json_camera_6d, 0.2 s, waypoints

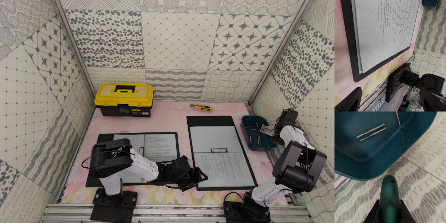R 608 137 911, 49 28 83, 42 -91 6, 26. L 154 335 809, 82 33 47, 56 -62 -54, 85. Camera 902, 3 -67 -75
{"right": {"position": [0.608, 0.137, 0.911], "rotation": [-0.767, -0.312, 0.561, 0.416, -0.907, 0.064], "gripper": 0.026}, "left": {"position": [0.154, 0.335, 0.809], "rotation": [-0.111, -0.709, 0.696, 0.564, -0.621, -0.543], "gripper": 0.085}}

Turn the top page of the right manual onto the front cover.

{"right": {"position": [0.608, 0.137, 0.911], "rotation": [-0.767, -0.312, 0.561, 0.416, -0.907, 0.064], "gripper": 0.000}, "left": {"position": [0.161, 0.346, 0.822], "rotation": [-0.105, -0.710, 0.696, 0.568, -0.617, -0.545], "gripper": 0.085}}
